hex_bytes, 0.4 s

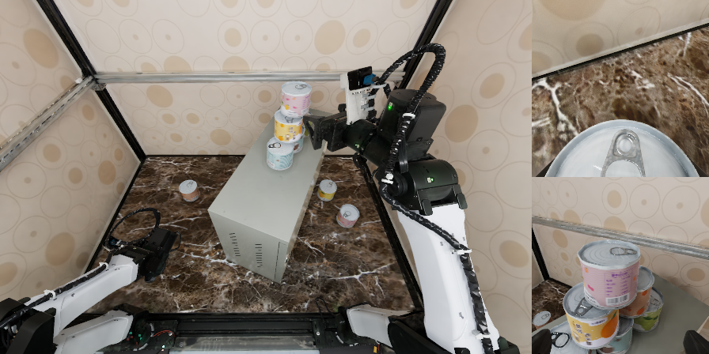R 135 277 416, -44 14 89, 90 0 45, 97. L -451 722 255, -77 56 31, 38 1 93, 73. Camera 799, 0 77 64, 100 0 0

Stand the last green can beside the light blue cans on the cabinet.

79F83D72A7AF7F380F00097B93B61865F7F491165F
